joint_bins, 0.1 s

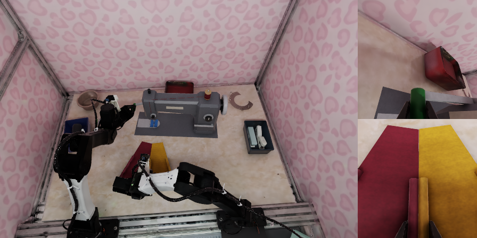R joints 74 129 87 -40 44 78, 232 88 18, 70 -9 -71, -12 -99 0, 23. L joints -10 118 64 33 20 -45, 539 154 112, 81 -48 -34, -8 -67 74, 17. Camera -137 -36 998, 55 -4 -83, -7 -100 0

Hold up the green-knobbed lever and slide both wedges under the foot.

128 128 128 128 128 128 42 128 128 128 128 128 128 35
